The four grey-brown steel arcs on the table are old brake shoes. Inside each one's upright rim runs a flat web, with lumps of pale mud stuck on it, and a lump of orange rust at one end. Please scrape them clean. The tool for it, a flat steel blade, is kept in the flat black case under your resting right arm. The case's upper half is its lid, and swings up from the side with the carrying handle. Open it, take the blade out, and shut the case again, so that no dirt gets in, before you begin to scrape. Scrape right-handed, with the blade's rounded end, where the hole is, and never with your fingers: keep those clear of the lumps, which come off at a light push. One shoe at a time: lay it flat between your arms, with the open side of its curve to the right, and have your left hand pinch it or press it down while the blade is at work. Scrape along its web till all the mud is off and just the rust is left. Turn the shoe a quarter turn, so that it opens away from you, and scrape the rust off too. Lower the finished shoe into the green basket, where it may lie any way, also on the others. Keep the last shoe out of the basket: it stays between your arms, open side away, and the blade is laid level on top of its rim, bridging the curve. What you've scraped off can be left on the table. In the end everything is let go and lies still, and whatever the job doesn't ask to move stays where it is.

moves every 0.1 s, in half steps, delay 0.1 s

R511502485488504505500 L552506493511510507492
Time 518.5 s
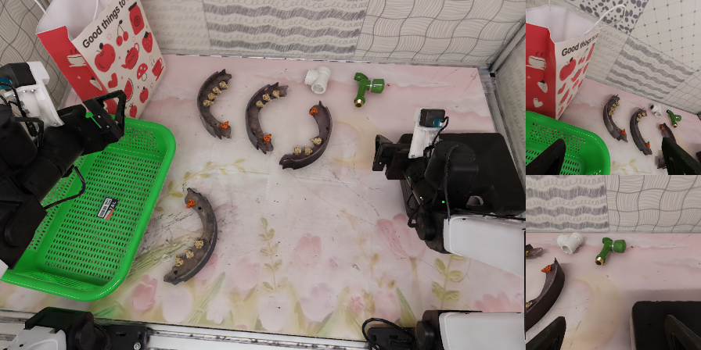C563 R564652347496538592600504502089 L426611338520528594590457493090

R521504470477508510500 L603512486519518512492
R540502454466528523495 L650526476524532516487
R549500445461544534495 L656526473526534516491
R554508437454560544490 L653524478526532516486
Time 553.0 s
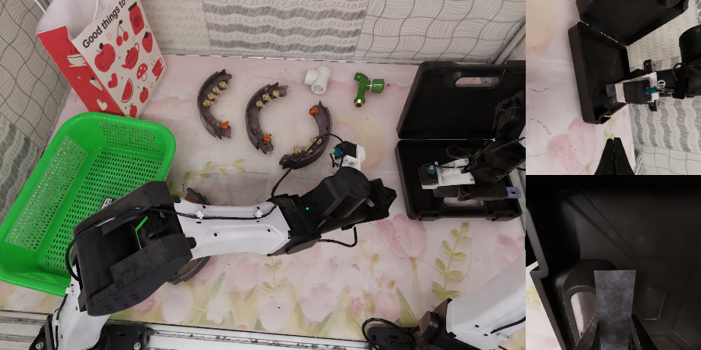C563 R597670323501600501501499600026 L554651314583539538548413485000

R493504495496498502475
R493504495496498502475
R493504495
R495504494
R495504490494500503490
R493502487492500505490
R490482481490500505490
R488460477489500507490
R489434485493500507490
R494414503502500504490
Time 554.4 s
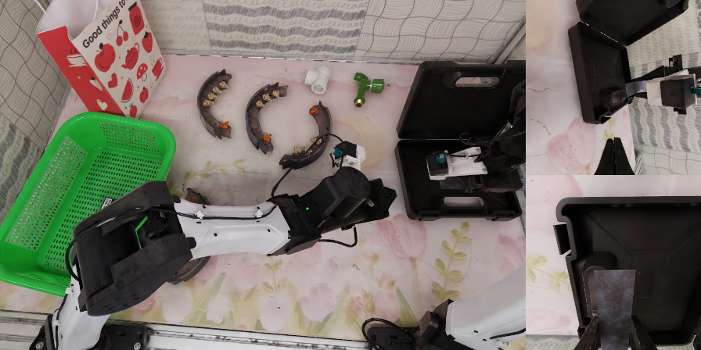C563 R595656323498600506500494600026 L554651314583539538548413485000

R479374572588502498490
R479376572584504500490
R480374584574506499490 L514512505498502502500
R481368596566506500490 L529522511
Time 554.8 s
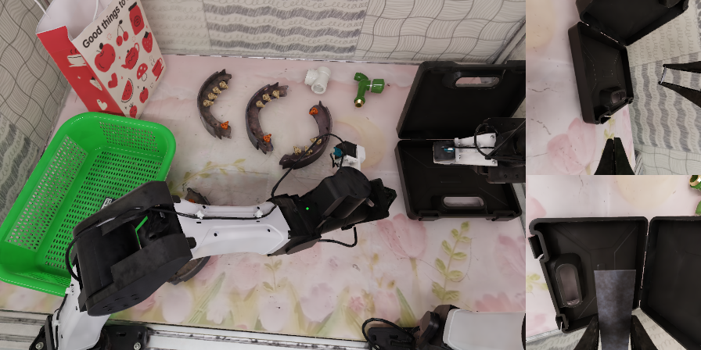C563 R591640329499592540501460592026 L554651314584539539548413485000

R480362604560506498490 L550538517
R478348611560504498490 L560556519497502506500
R481360616548504498490 L564562520497504506500
R483386616534504497490 L564562520497504506500
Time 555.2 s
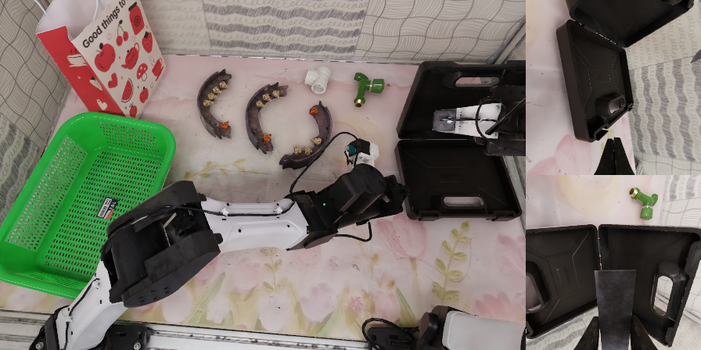C563 R587625340500581559502441581026 L563655318584538539547413484000

R487436624506504497490 L558554519496504504500
R491476621484506498490 L554548515498502502500
R494494625474506498490 L535546509
R493500623472504499490 L520548504498502502500
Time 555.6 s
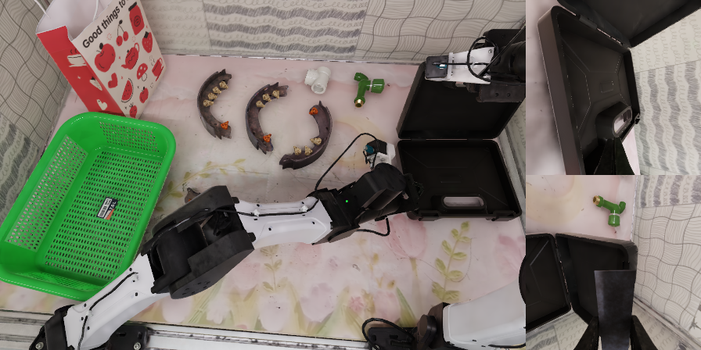C563 R584617357499580560501440580026 L573662322584537539546413484000

R495500621486504497490 L506554501
R497504619498504498490 L504556500
R499524595506504497490 L502540498
R500538582512504497490 L500528496498502502500
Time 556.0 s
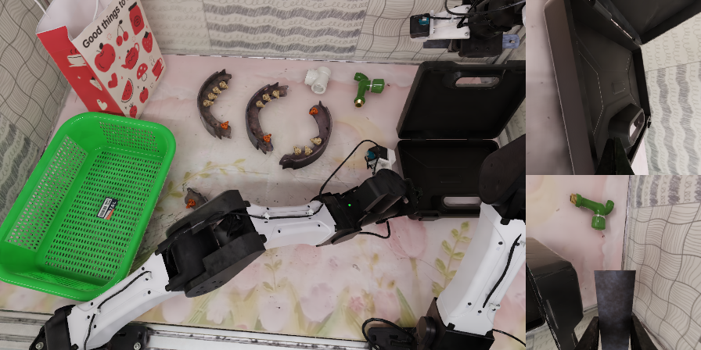C563 R583620382499586551500449586026 L575669323584538539546413484000

R500554540500502498490 L497528494496502504500
R500554526496502498490 L495530492497502506500
R502544500490502497490 L495528492497502506500
R502540478484502498490 L495528494497504506500
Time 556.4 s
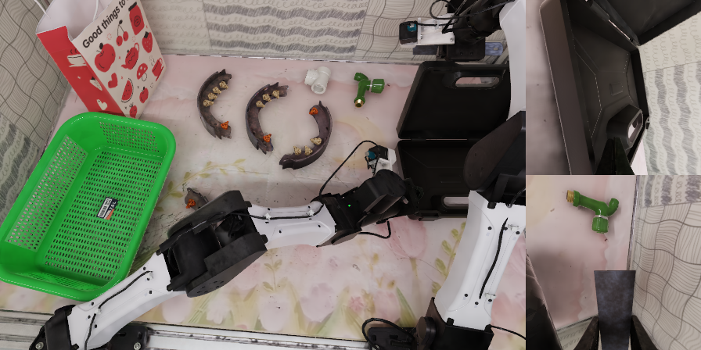C563 R583629385499588547500453589026 L576669323585536539545412484000

R500520480488502497490 L495530494497502506500
R500510482492502497490 L495528494497502506500
R498510482490502499490 L495528492497502506500
R498510482490500499490 L495528494497502506500
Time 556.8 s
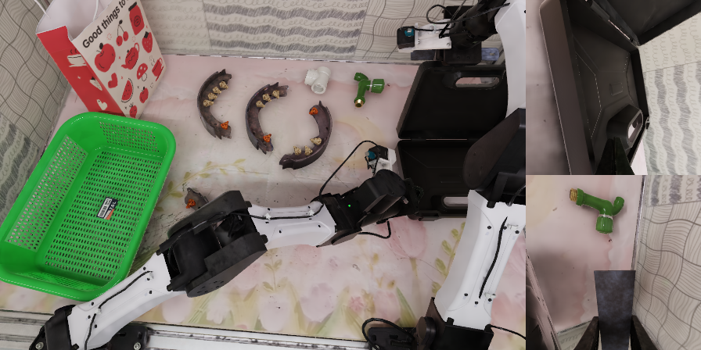C563 R583633385499590544501456590026 L576669323585536539545412484000

R498510482490500499490 L495528494497502506500
R498510482492500499490 L495528494497502506500
R499510484492500499490 L493526495497502506500
R499510486492500499490 L493526495497502506500
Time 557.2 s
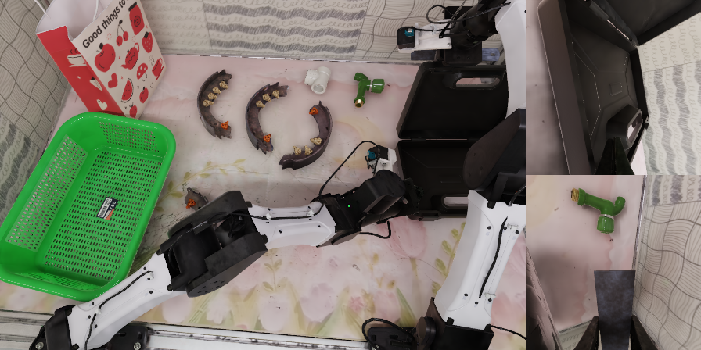C563 R583633385499590544501456590026 L576669323585536539545412483000

R499510486492500499490 L493526495497502508500
R499510486492500499490 L493526495497502508500
R497510488492500499490 L493526495497500508500
R499510488494500499490 L493526495497500508500
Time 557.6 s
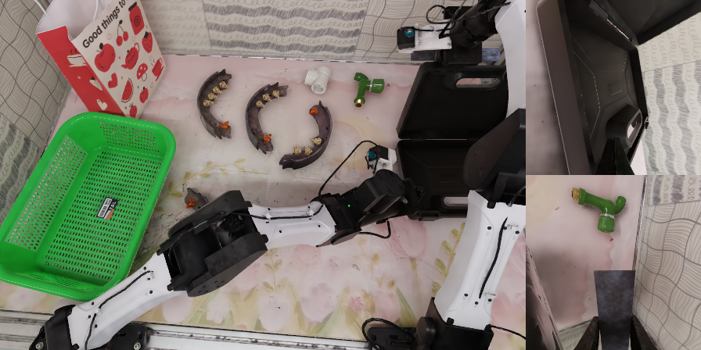C563 R583633385500590544501456590026 L576669323585536539544412483000

R499510488494500501490 L494524497497500508500
R497510490 L492524499497500508500
R497510490 L492524499497500506500
R497510492 L494524497497500508500
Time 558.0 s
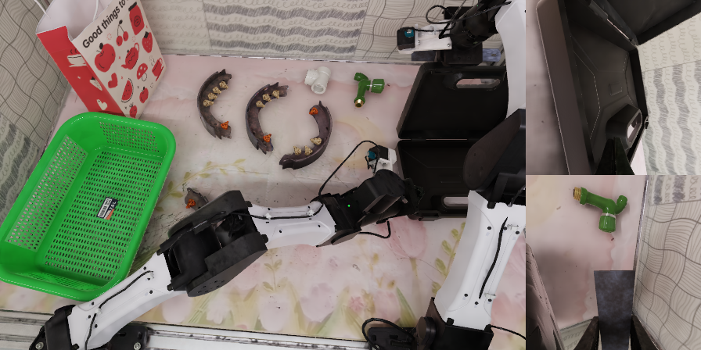C563 R583632384500590543501457590026 L576669323585536538544412483000

R498508478492500501490 L495526507497500508500
R499506464490500501490 L493526515497502508500
R498504454490500499490 L493526515497500508500
R500500454492500499490 L491526511497500508500
R504486457502500498490 L489524509499498508500
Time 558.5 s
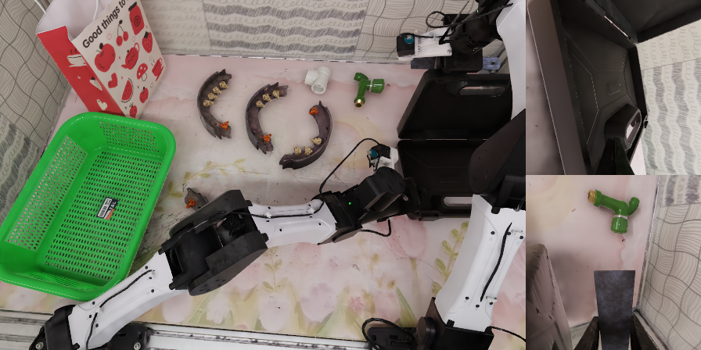C563 R582634380499592539501461592026 L577669323586535536544412483000

R507464465514498497490 L489524509499496508500
R508444475530498497490 L489524509499496508500
R508432495540498496490 L489524509499496508500
R512428519544500496490 L489524509499496508500
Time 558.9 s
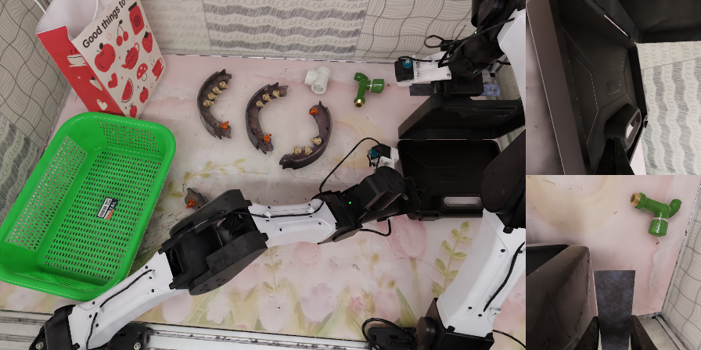C563 R581639365499596527500473596026 L577669323586536536544412483000

R511430531544500498490 L489524509499496508500
R509440533540500498490 L489524509499496508500
R509448529536498499490 L489524509499496508500
R509448527534498499490 L489524509499496508500
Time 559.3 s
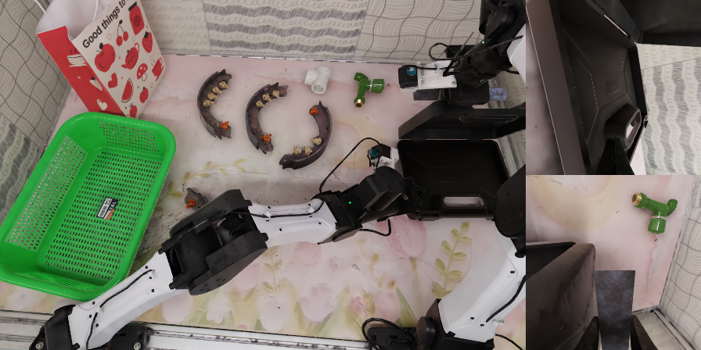C563 R581636361500594533501467594026 L577669323586536536544412483000

R508448525532498499490 L489524509499496508500
R508448523532500499490 L489524509499496508500
R508448523532500499490 L489524509499496508500
R509446529530500499490 L489524509499496508500
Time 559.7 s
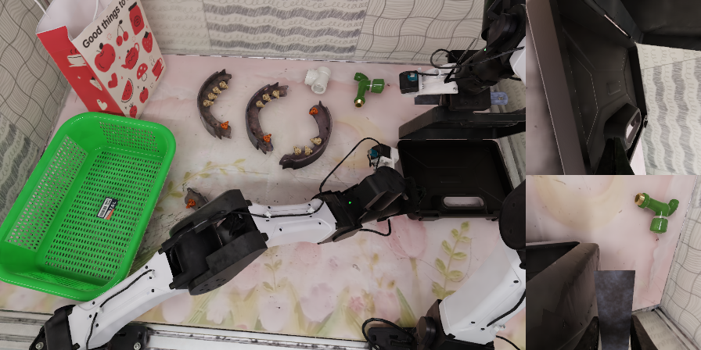C563 R581636359500594534501466594026 L577669323586536536543412483000

R507446535530500499490 L489524509499496508500
R508446539530498499490 L489524509499496508500
R508448539530498499490 L489524509499496508500
R508448539530498499490 L489524509499496508500
R508448539530500499490 L489524509499496508500
